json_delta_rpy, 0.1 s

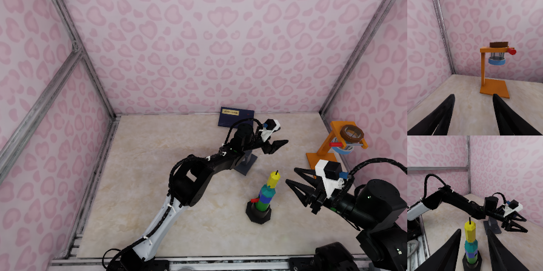R 181 -169 327, 68 72 -15, 73 -68 2, 45. L 452 -236 176, 25 -97 2, -97 -25 -5, 65. Camera -108 85 871, 63 -1 -78, -1 -100 0

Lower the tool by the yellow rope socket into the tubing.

{"right": {"position": {"x": 0.2, "y": 2.4, "z": -0.5}, "rotation": {"roll": -0.1, "pitch": 0.0, "yaw": -0.2}, "grip": 0.49}, "left": {"grip": 0.71}}
